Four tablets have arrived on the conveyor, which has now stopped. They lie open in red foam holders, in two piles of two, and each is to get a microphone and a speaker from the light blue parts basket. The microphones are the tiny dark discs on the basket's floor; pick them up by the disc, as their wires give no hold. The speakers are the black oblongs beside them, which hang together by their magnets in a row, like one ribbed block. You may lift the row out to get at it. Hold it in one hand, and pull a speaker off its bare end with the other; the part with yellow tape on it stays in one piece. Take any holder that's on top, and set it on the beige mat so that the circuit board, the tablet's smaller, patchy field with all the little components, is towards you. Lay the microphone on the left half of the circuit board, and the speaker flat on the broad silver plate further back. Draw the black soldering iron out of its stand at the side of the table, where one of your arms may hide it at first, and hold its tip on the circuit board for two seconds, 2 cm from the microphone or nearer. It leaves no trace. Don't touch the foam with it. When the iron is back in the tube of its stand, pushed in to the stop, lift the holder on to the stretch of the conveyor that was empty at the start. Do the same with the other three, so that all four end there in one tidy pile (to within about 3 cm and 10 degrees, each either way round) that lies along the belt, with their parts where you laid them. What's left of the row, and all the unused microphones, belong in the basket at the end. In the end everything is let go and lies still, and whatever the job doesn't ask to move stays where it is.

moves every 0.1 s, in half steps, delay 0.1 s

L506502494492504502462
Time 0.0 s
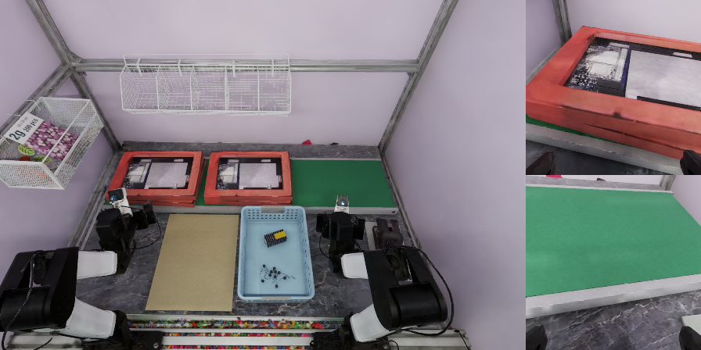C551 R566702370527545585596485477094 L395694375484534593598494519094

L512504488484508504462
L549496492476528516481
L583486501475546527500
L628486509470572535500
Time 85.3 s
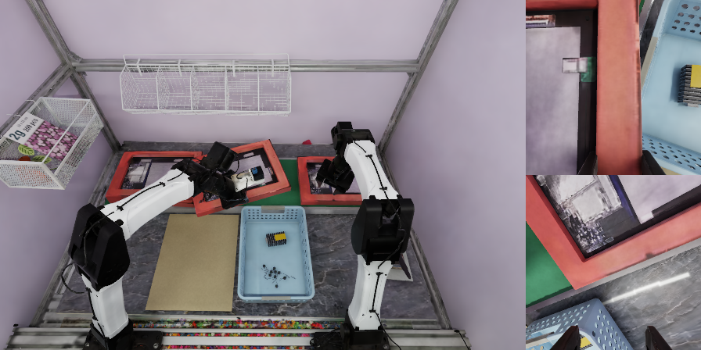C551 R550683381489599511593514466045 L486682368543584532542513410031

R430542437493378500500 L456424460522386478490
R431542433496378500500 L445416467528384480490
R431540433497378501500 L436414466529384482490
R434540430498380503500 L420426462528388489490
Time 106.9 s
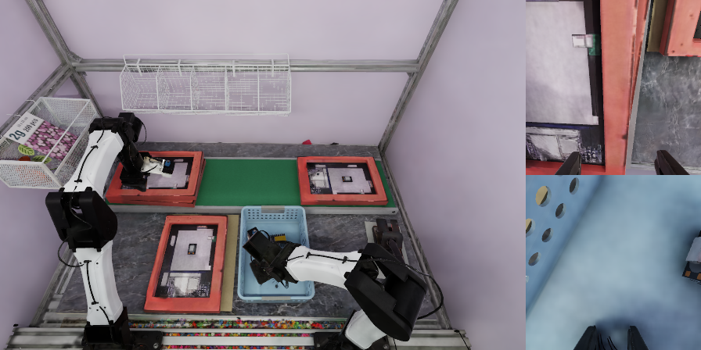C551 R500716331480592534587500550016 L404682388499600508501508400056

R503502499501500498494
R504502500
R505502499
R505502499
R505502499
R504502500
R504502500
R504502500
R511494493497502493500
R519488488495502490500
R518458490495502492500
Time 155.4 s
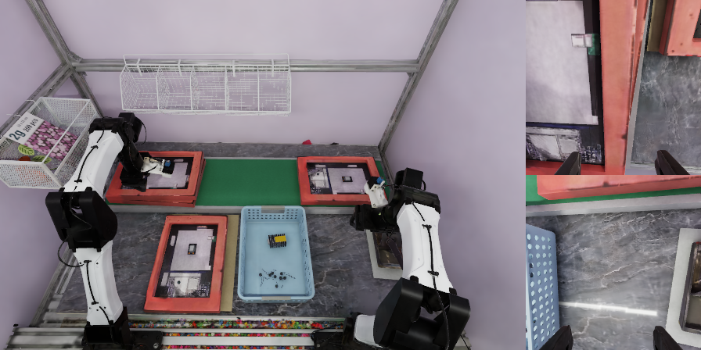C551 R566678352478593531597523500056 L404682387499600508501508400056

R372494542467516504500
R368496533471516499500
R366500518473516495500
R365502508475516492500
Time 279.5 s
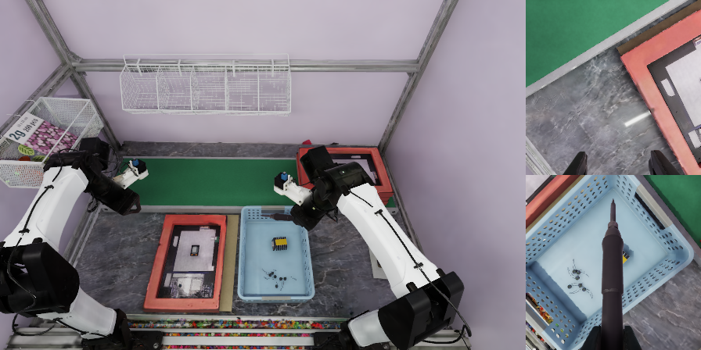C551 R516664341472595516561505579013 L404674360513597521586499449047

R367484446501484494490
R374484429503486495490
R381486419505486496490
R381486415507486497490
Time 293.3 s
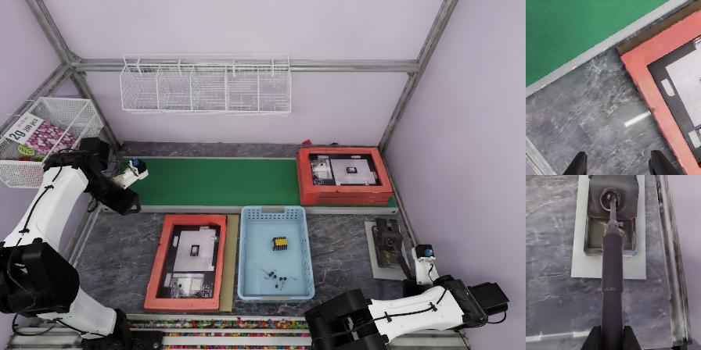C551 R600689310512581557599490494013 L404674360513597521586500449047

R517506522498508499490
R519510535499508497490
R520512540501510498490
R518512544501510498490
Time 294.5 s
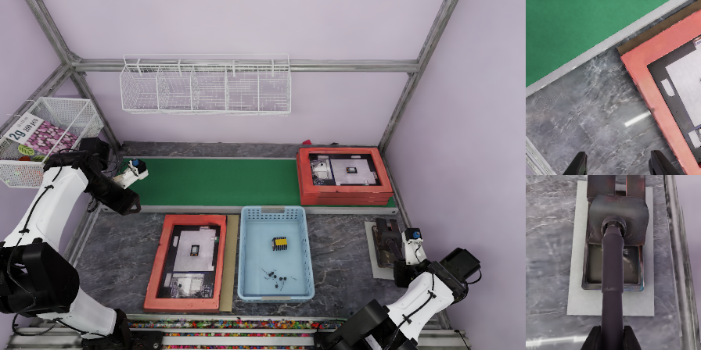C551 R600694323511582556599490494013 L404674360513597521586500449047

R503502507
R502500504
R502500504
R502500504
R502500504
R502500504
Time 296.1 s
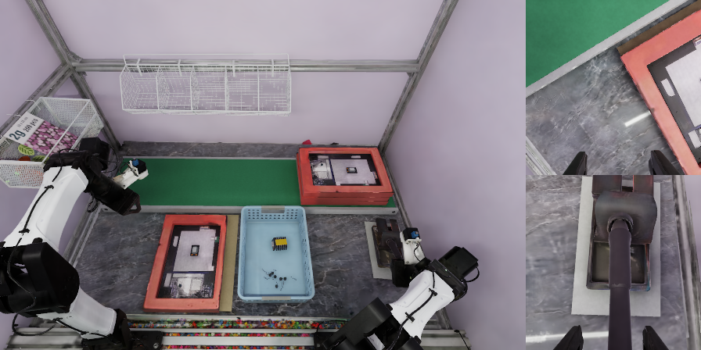C551 R599694322509584554600492495042 L404674360513597521586500449047

R485424456501504503500
R483426462499510509500
R463442522493512524500
R446458579487514537500
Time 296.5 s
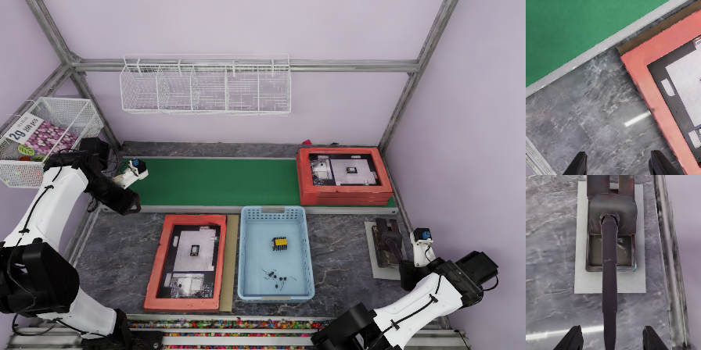C551 R599684317512584553599492490042 L404674360513597521586500449047

R416472617480508542500
R411484617475512541500
R400488601473518533500
R393484592474518524500
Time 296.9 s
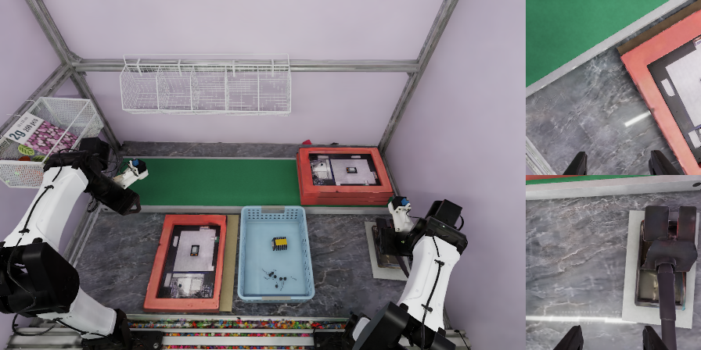C551 R582680340489590542599513498042 L404674360513597521586500449047

R382488581475518518500
R377494573476516513500
R370500557477516507500
R366500548479516504500
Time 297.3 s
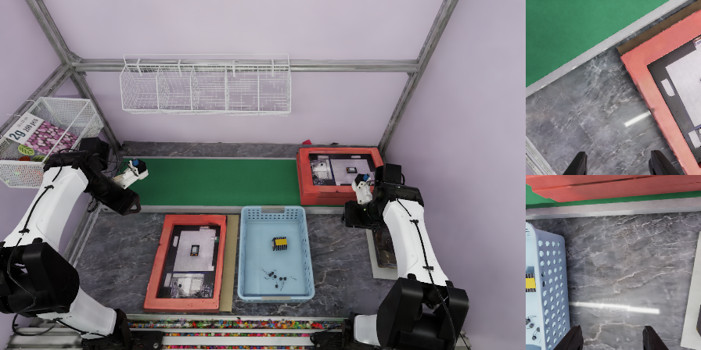C551 R558680354481594529598520499042 L404674360513597521586500449047

R364500533481516500500
R361502522482516499500
R360506507486516496500
R360508500487516495500
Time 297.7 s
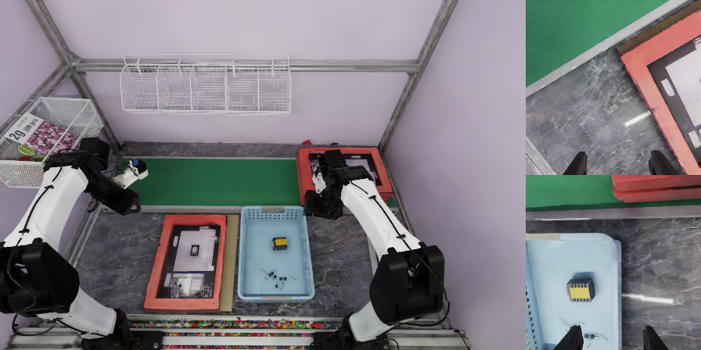C551 R530682358480596519598521499042 L404674360513597521586500449047

R362510485490516494500
R363510479492516493500
R369512461495516492500
R371512451496514491500
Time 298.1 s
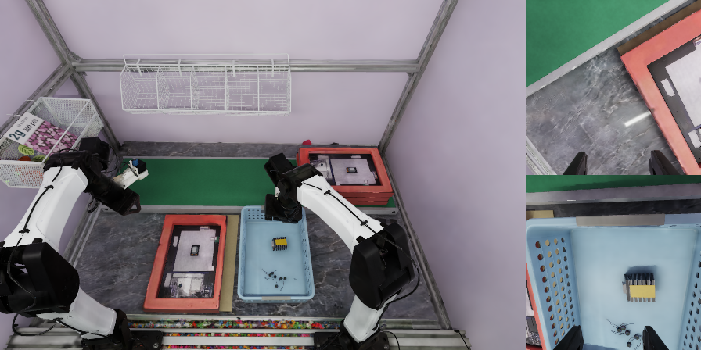C551 R503685353482597513598519499042 L404674360513597521586500449047

R377514440496514491500
R379516437499512490500
R382518441501510491500
R383516446502506492500
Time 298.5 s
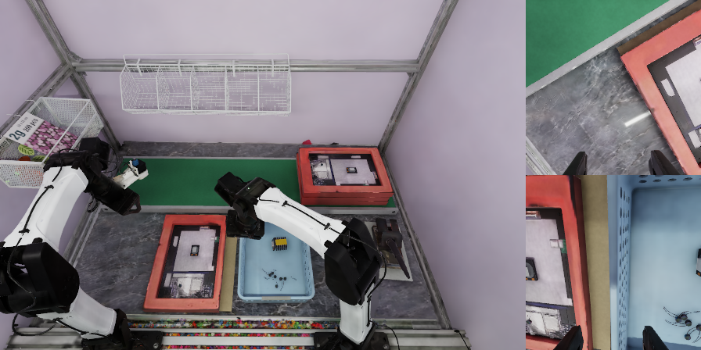C551 R479689340484598510599516500042 L404674360513597521586500449047

R426528465501504491500
R471540478499502490500
R507530497499504490500
R517518510502506492500
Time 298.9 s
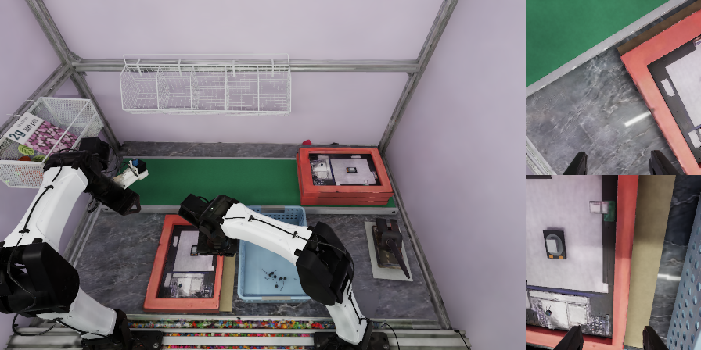C551 R467694332487599508599513502042 L404674360513597521586500449047

R515510514503504495500
R515508514503504495500
R517508515503504495500
R515506514503504495500
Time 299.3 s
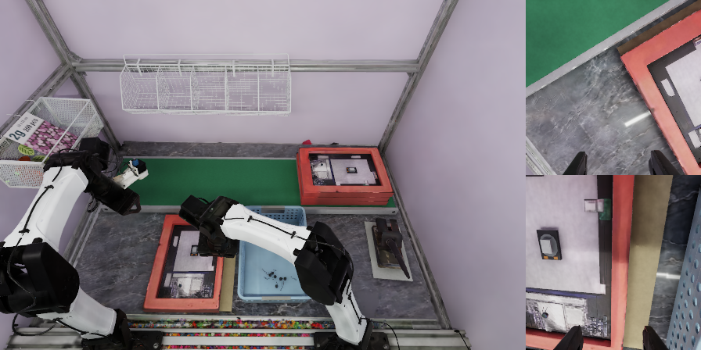C551 R467694333487599508599513501042 L404674360513597521586500449047

R514506511503502495500
R511504509
R507502504
hold
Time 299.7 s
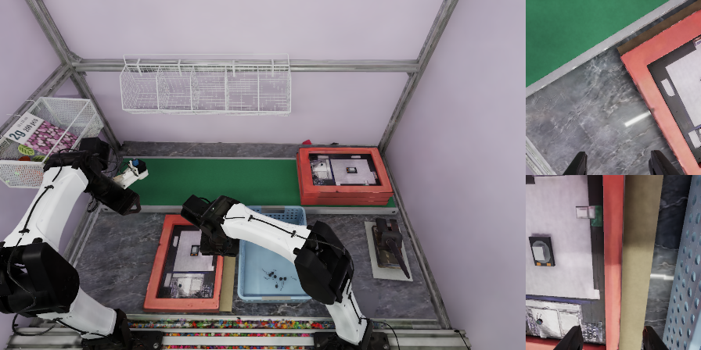C551 R469695334489599510599511500042 L404674360513597521586500449047

hold
hold
R487514506502502504500
R475528515505502508500
R472560516503502507500
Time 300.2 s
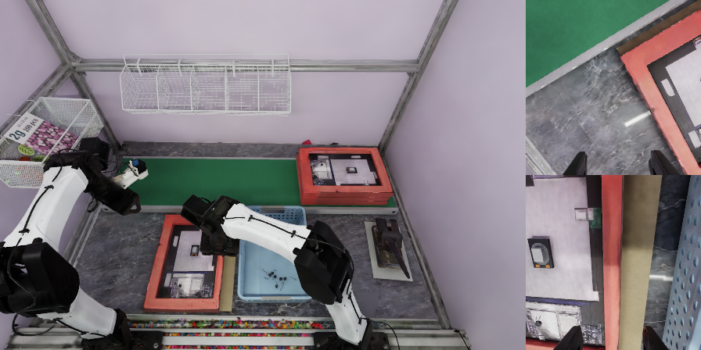C551 R468696335488599511599512500042 L404674360513597521586500449047

R472586516
R480582509499502502500
R487564506499502502500
R490538505501502503500
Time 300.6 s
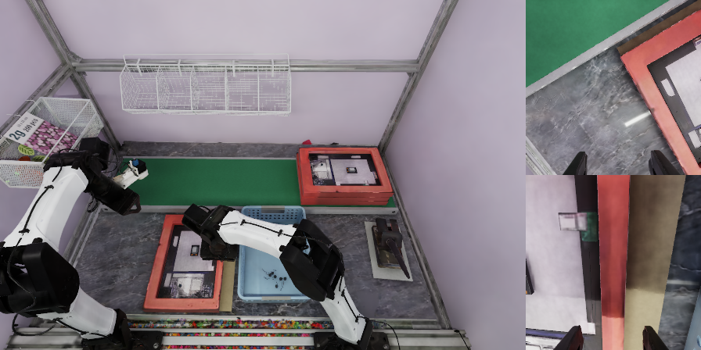C551 R467709335490599510600510500042 L404674360513597521586500449047

R493528503499502502500
R495520501
R497514501
R498508499
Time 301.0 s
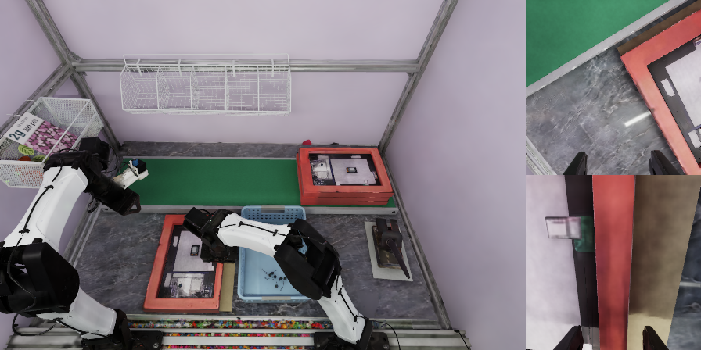C551 R466712336490599510600510500042 L404674360513597521586500449047

R497504498
R497504498
R497504498
R498504499
R498504499
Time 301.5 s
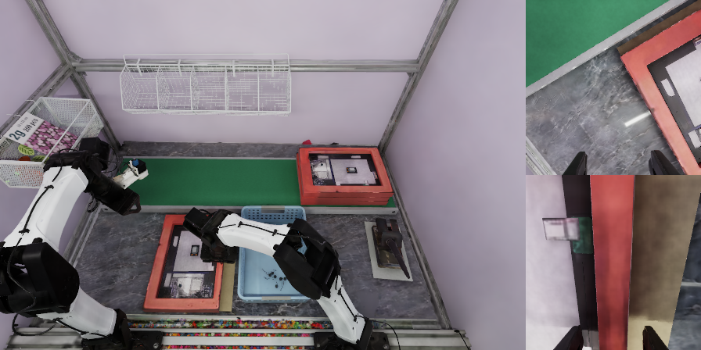C551 R466712336490599510599510499042 L404674360513597521586500449047

hold
hold
hold
hold
R499500497499498502460
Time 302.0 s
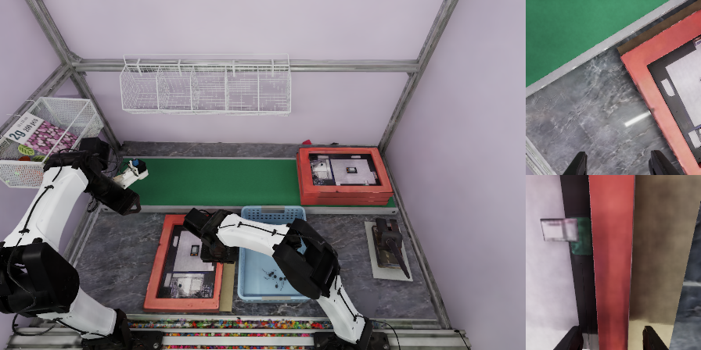C551 R466713336490599510599510499042 L404674360513597521586500449047

R501500498500498500460
R501500498500498500481
R498500499501500503481
R498500499501500503481
hold
R490474501502498508490
R480448502503498514490
R488396497504500521490
R496346495503500525490
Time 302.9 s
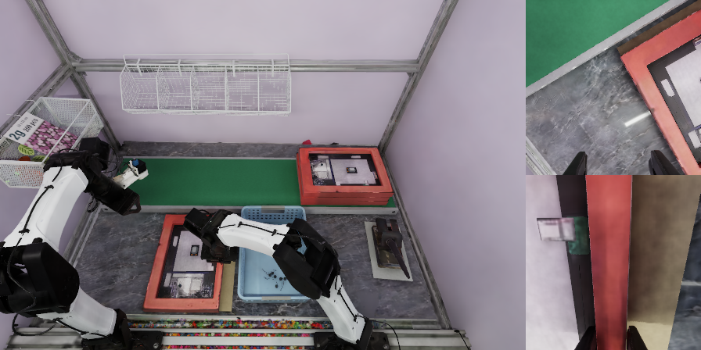C551 R467713336490599510600510499019 L404674360513597521586500449047

R498296496506502529490
R491262507511504532490
R507274532518516536490
R536308545517526534490
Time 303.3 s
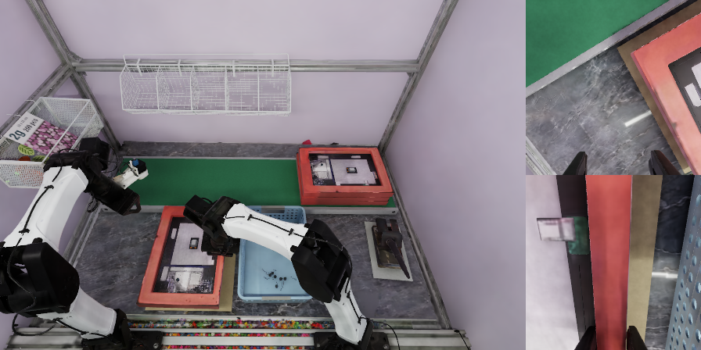C551 R468694336486599509599514497019 L404674360513597521586500449047

R584370550512538526490
R605410558511546521490
R614434554512548519490
R614442552513548517490
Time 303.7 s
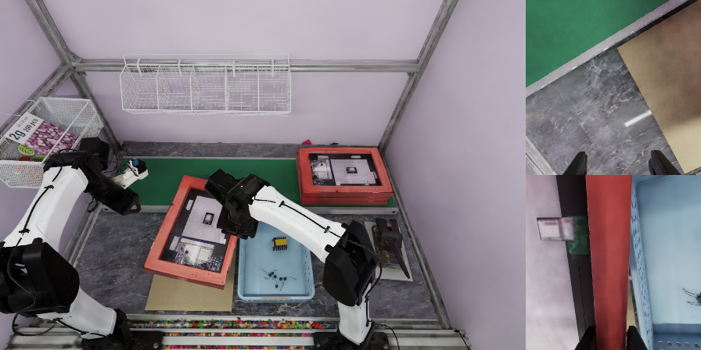C551 R483681343483598514596520478019 L404674360513597521586500449047

R605440554516548516490
R601436561520548517490
R599444564520550514490
R601454565517550510490
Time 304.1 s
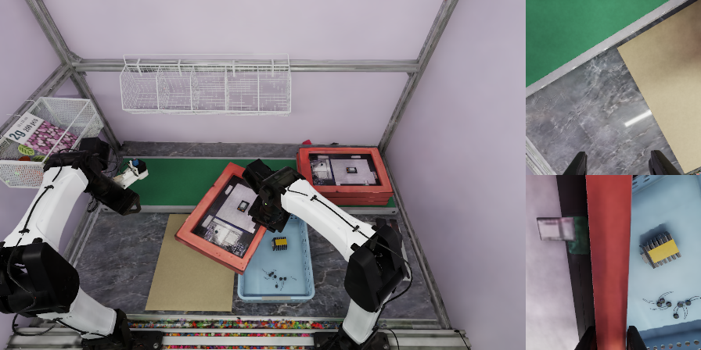C551 R506681350488598515585518450019 L404674360513597521586500449047

R600456567518550509490
R601454565517550506490
R604448564520552505490
R604442564520552505490
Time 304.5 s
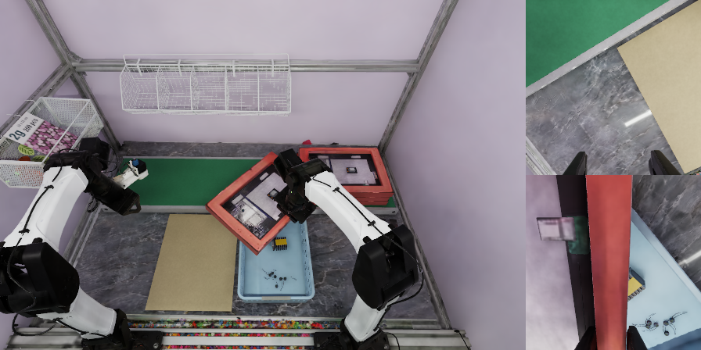C551 R525682358494598516568516429019 L404674360513597521586500449047

R603440569521552503490
R601436572521552503490
R599438580522550502490
R600446583521550501490
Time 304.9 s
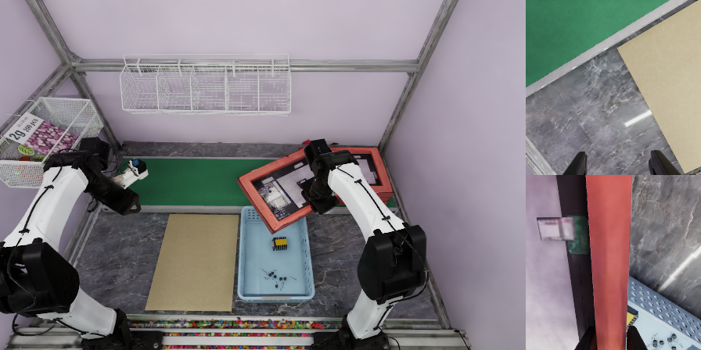C551 R543679366499598518545517412019 L404674360513597521586500449047

R602452579517550499490
R603452578515550498490
R604448583516550496490
R604444588516548493490
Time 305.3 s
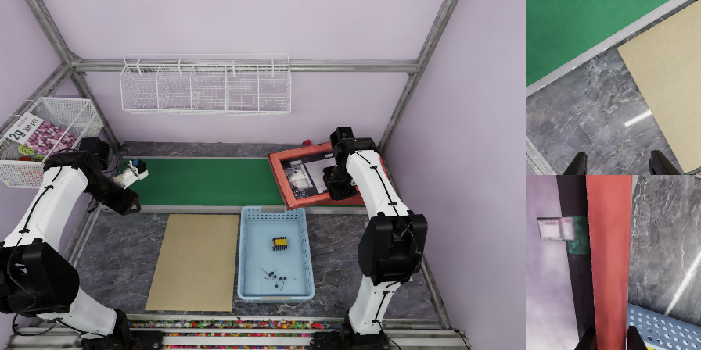C551 R559679376504599517520516403019 L404674360513597521586500449047

R597436591523544493490
R589428588528538491490
R560474564521524492490
R533518546511510493490
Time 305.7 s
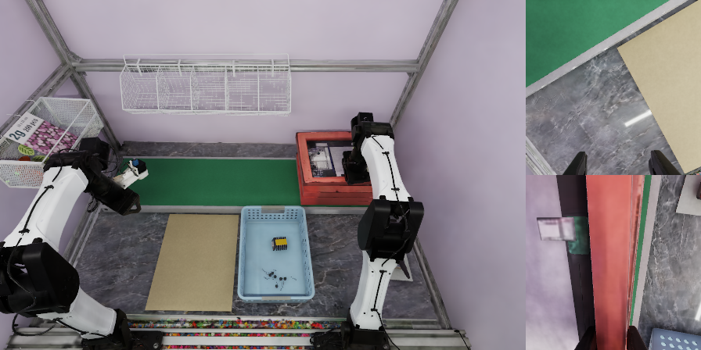C551 R574676389509598520501520402019 L404674360513597521586500449047

R510552503491502495490
R499566478479500497490
R499534486489500496490
hold
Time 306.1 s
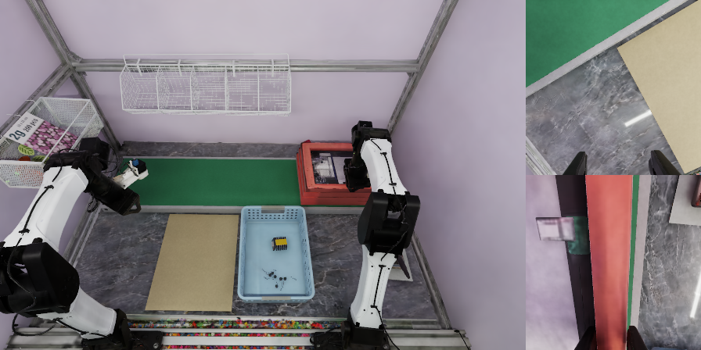C551 R575687387508599510499510400020 L404674360513597521586500449047

R501494498
R501494498
R501494498
R501494498
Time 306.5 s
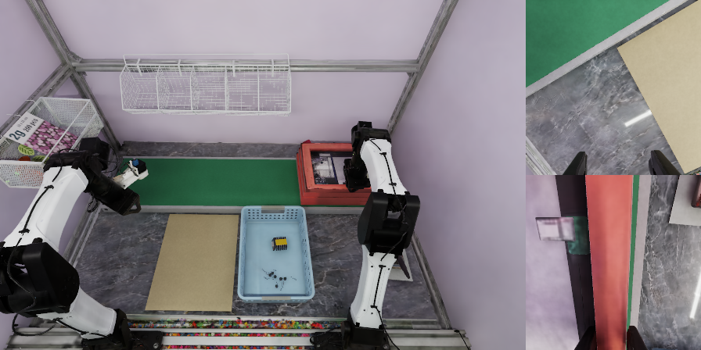C551 R575687387508599510500510400020 L404674360513597521586500449047

R501494498
R501494498
R501486494501500494529
R501478491500498493529
R502464480497498489524
R502448473496498488500
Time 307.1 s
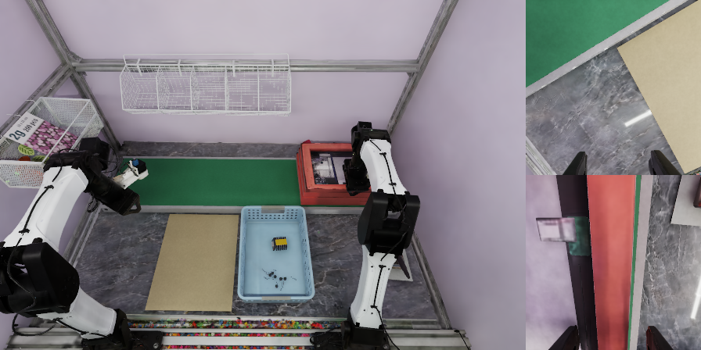C551 R575688387509599510500510400047 L404674360513597521586500449047

R504416474500494488500
R504388477504492489500
R508378467509474482500
R507382453506456474500
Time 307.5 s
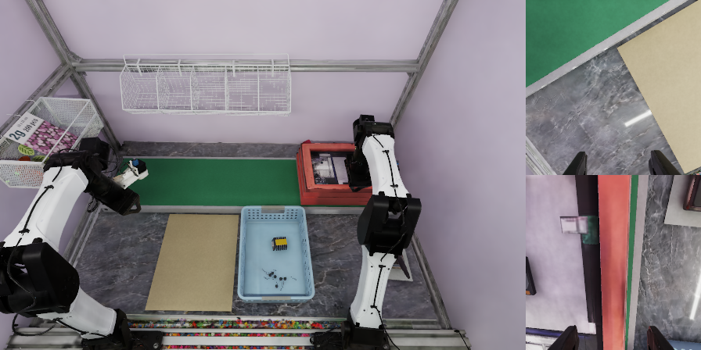C551 R575679387510599513501512401048 L404674360513597521586500449047

R502408410497432466500
R497420384493412461500
R494436370490414462500
R497442389494422466500
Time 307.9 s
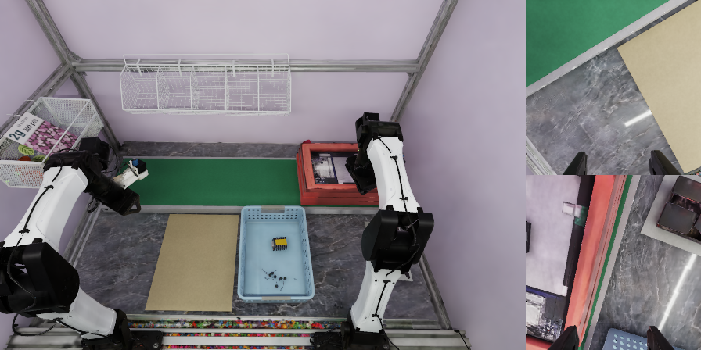C551 R573667370517598513537506407048 L404674360513597521586500449047

R496478432494448478500
R495512469490468489500
R497518493492482493500
R500508500496490495500
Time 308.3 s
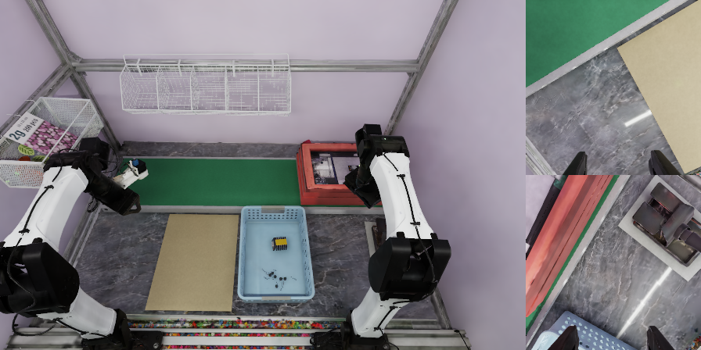C551 R572667361519597513555500416048 L404674360513597521586500449047

R499496502499492495500
R500492500500494496500
R500492500500494496500
R500492500500496496500
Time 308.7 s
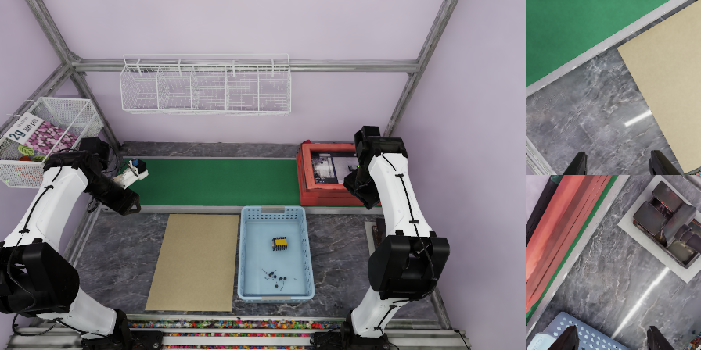C551 R572668361519597513556500417048 L404674360513597521586500449047

R500492500
R500492500
R503492499
R504492500
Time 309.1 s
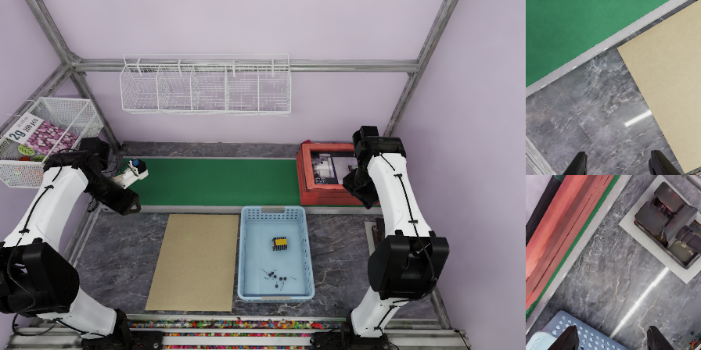C551 R572668361520597513557499418048 L404674360513597521586500449047

R503494502
R502494501
hold
hold
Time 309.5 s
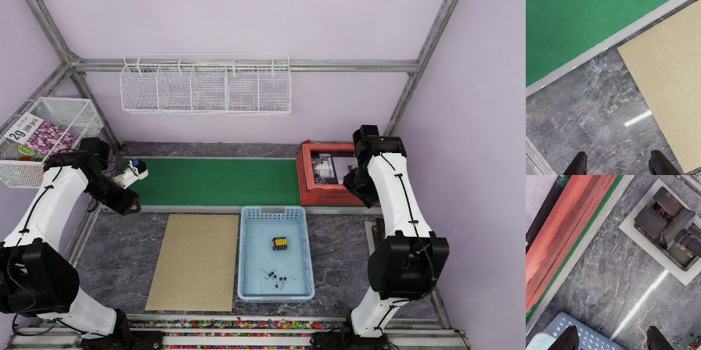C551 R572667362521597514557499418048 L404674360513597521586500449047

hold
hold
hold
hold
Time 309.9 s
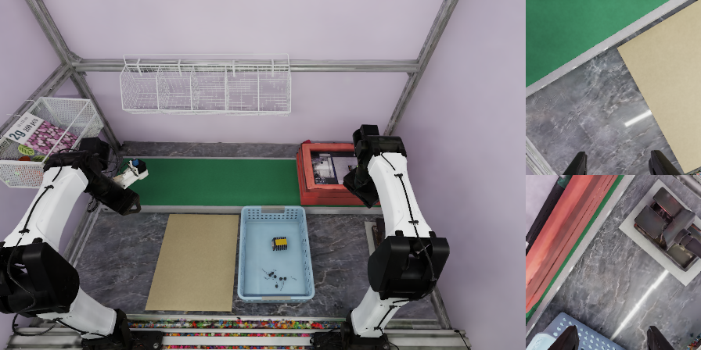C551 R572667362521597514557499418048 L404674360513597521586500449047

hold
hold
hold
hold
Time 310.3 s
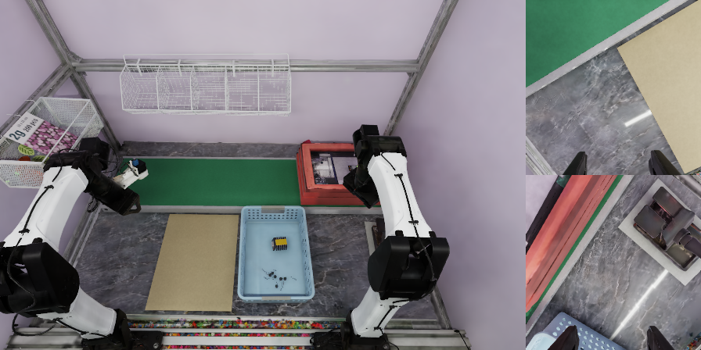C551 R572667361521597514557499418048 L404674360513597521586500449047

hold
hold
hold
hold
